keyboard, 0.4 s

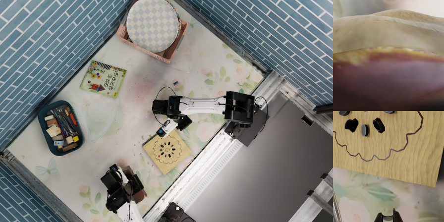R 58 1219 43, 11 91 -40, -62 37 69, 11. L -166 1185 -223, 1 100 -2, 84 0 54, 74. Camera 1283, 0 100 9, 100 0 0

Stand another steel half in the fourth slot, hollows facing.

R> a4 f1 s16 k9 q9 j9 x3 L> x40
